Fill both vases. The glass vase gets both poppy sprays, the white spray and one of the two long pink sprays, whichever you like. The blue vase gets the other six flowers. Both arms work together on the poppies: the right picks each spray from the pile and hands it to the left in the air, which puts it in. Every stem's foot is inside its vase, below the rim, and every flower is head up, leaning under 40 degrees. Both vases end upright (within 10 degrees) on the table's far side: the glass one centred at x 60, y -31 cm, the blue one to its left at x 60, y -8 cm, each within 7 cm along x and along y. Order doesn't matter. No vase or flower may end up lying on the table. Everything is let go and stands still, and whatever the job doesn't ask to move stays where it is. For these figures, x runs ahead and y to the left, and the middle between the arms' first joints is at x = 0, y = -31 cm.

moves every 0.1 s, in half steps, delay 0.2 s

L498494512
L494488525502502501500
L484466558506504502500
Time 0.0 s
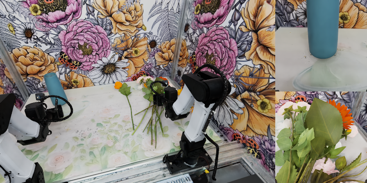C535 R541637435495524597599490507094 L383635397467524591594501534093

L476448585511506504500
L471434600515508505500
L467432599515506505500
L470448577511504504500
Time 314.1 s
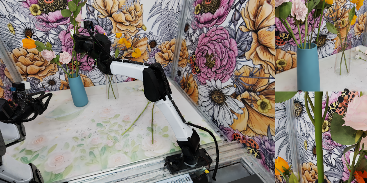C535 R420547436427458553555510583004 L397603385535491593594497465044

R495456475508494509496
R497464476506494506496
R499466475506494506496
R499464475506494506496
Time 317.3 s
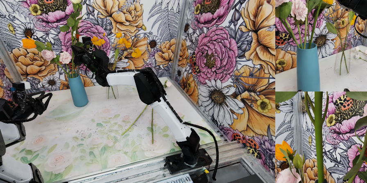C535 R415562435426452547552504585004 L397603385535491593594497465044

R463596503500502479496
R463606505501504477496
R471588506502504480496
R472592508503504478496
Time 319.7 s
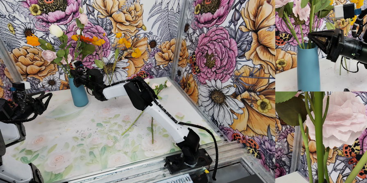C535 R403597436416472547552484584004 L397603385535491593594497465044

R499516504
R499508502
R501504503
hold
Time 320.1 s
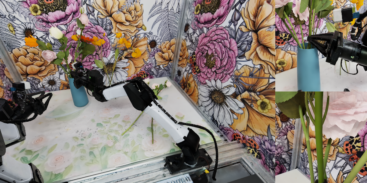C535 R402600436416473547552484584004 L397603385535491593594497465044

hold
R501502503498500499527
R501502503498500499526
R500502500498500499519
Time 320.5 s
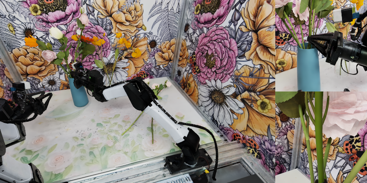C535 R403600436416473547552484584007 L397603385535491593594497465044

hold
hold
hold
hold
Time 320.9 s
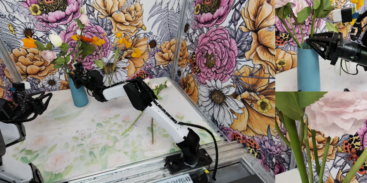C535 R403600436416473548553484584029 L397603385535491593594497465044

hold
R506496495
R511490491501500503500
R526478485
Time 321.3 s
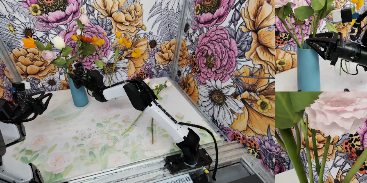C535 R403600436416474548553484584029 L397603385535491593594497465044

R536456478504500508500
R554446468504500508500
R566432464503500509500
R580428464501504511500
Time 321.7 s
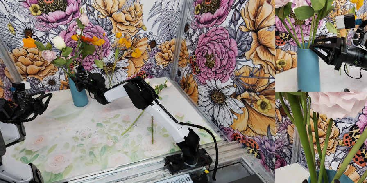C535 R406605434416477548552484584029 L397603385535491593594497465044

R588422466498510514500
R592428474490518514500
R591444482481526513500
R588464492474530511500
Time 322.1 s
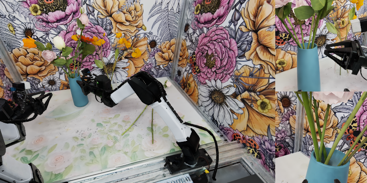C535 R416608429416484551553487583029 L397603385535491593594497465044

R584482492469534507500
R580496491463534503500
R578502491460536500500
R580506491458536500500
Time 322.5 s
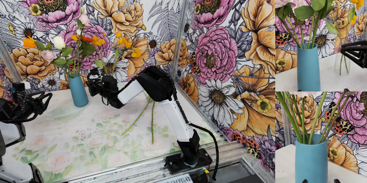C535 R430610428424494565565498576029 L397603385535491593594497465044

R582508492458538500500
R585514490457538497500
R585520489457538497500
R586524487457536497500
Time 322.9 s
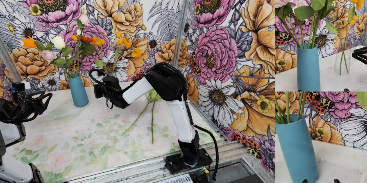C535 R442615426437512577578510562029 L397603385535491593594497465044

R586526485457536497500
R587526483458536495500
R585526482458536495500
R587526481458536495500
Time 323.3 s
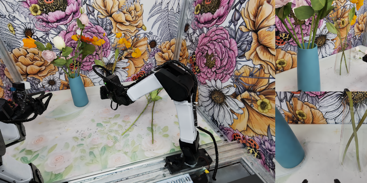C535 R454622425452532582588518545029 L397603385535491593594497465044

R589522483458536495500
R586516485458538495500
R585508489459538496500
R585500490461540498500
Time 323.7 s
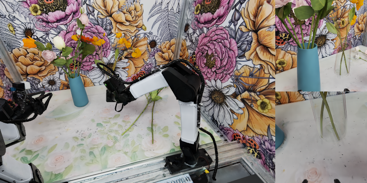C535 R466631421467553578594521526029 L397603385535491593594497465044

R586502487461538498500
R584504484459536498500
R579504482458534500500
R575504481458534500500
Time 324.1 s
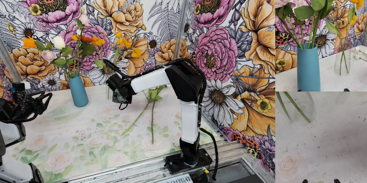C535 R479637419485570570598518503029 L397603385535491593594497465044

R573508481458534500500
R572514478457532497500
R572522478455532497500
R550518480466522496500
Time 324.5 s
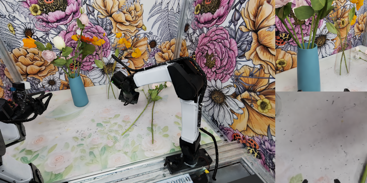C535 R491640418498582557597515482029 L397603385535491593594497465044

R544518480468520496500
R539514483470518497500
R537510488471518497500
R530504492480514498500
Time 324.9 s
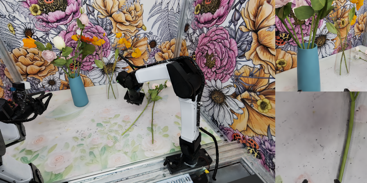C535 R499644416506590542594508467029 L397603385535491593594497465044

R526502491482512499500
R519500491484510499500
R520498496485510500500
R521498498487510500500
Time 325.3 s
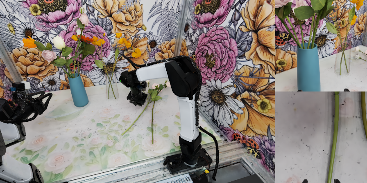C535 R504647415511594533591504460029 L397603385535491593594497465044

R518498495487508500500
R516496501490506499500
R515496505490506499500
R511494504494506500500
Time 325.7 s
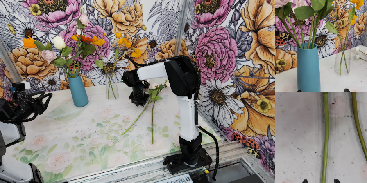C535 R507648415512595527590501455029 L397603385535491593594497465044

R508492500494504500500
R505490497
R503490497
R503490499
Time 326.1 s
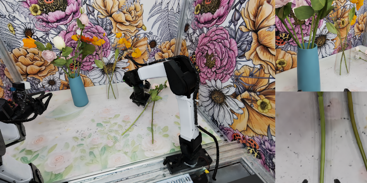C535 R508649416513596525588500453029 L397603385535491593594497465044

R503488499
R503490499
R503494499
hold
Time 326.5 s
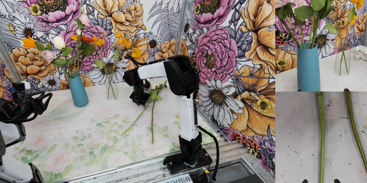C535 R508648416513596524588500453029 L397603385535491593594497465044

hold
hold
hold
hold
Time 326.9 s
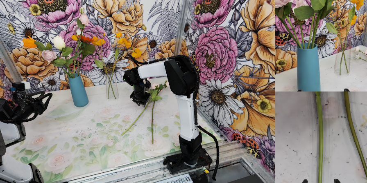C535 R509648415514596523588499453029 L397603385535491593594497465044

R498508508504500501505
R495514515508502502505
R498528520508502502500
R501542523508502500500
R509556519506502500500
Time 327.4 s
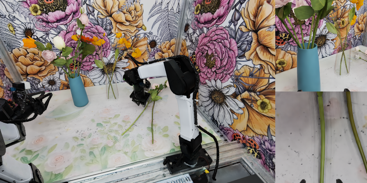C535 R508648417513596524588500453034 L397603385535491593594497465044

R512560516
R510546514
R507536513505500497500
R505532510
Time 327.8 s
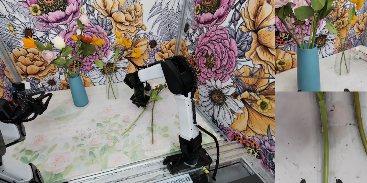C535 R509655419512596525587501451034 L397603385535491593594497465044

R508532507
R512528502
R514526502
R512524502
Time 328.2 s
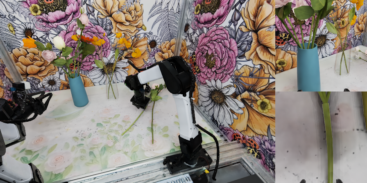C535 R509659420512596526587503450034 L397603385535491593594497465044

R513526500500498494500
R513524498500496494500
R515524498500496494500
R516520496500498494500
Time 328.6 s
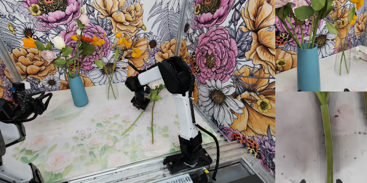C535 R509661421512596526586503450034 L397603385535491593594497465044

R514518496500498494500
R512516495500498494500
R512514495500498494500
R512512495500498494500
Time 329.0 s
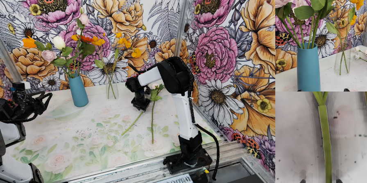C535 R510662421513596525586502450034 L397603385535491593593497465044

R512512495
R511510497
R509508497
R507506498
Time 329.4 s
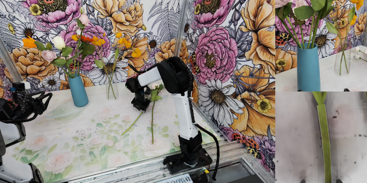C535 R510663421513596525586501450034 L397603385535491593593497465044

R504502499
hold
hold
R502500501502500501466
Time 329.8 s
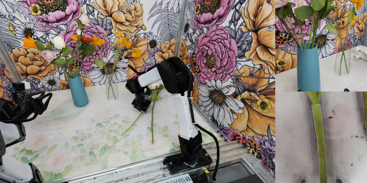C535 R511664420514596525587500450034 L397603385535491593593497465044

R502500501502500501466
R503500497498500499486
R504500495
R504500495
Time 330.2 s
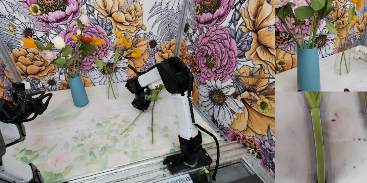C535 R511664421514595526587501451005 L397603385535491593593497465044

R504500495
R504500495
R504500495
R504500495
R504500495
R504500495
R504500495
R504500495
R502500494
R499500496
R499500496
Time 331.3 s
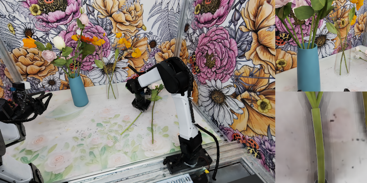C535 R511664421515595526587500451005 L397603385535491593593497465044

R499500496
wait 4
R501494496500500500496
R504488495501500498496
R509472492502502494496
R512456489504506493496
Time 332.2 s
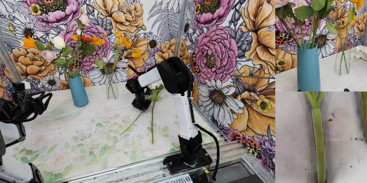C535 R511664421515595526587499451005 L397603385535491593593497465044

R520434483509514490496
R523416480518522491496
R530398476526532489496
R535386473535540488496
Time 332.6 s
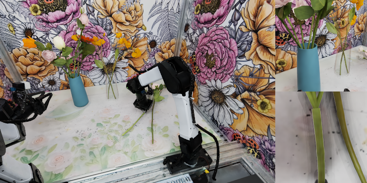C535 R516661416522595520585491447005 L397603385535491593593497465044

R543382469540542485496
R550382467539544481496
R539378476540534479496
R527370487541526477496
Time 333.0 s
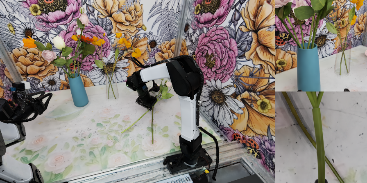C535 R523647407533592521574488433005 L397603385535491593593497465044

R501364511547508483496
R486362525550496486496
R473374540555484490496
R463382551560478495496
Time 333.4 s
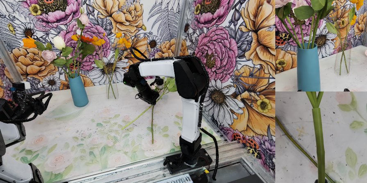C535 R526631403546585526565488425005 L397603385535491593593497465044

R459396559563470499496
R453398565564466503496
R448398568567462506496
R443398568569460507496
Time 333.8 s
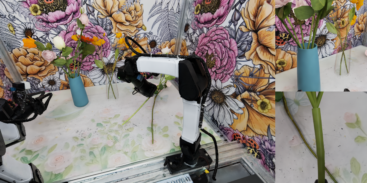C535 R522618406546576546573497431005 L397603385535491593593497465044

R445400563570458505496
R446400559568458504496
R447396557567460506496
R443388556569462509496
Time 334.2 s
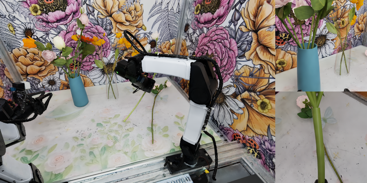C535 R517609412534564569585509449005 L397603385535491593593497465045

R441384555568462510496
R438378552569462513496
R439372550569462515496
R440362546570462517496
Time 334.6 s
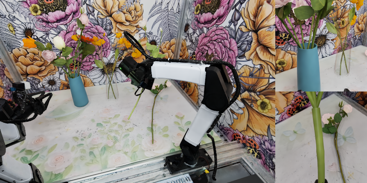C535 R512602417519549585595514471005 L397603385535491593593497465045

R438354546571462520496
R436346545571460522496
R450364533557470524496
R444354531559470526496
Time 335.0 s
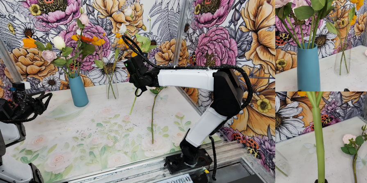C535 R505595423501531595599514495005 L397603385535491593593497465045

R439350529563466528496
R427346538566462524496
R418350542567460521496
R412350540568456517496
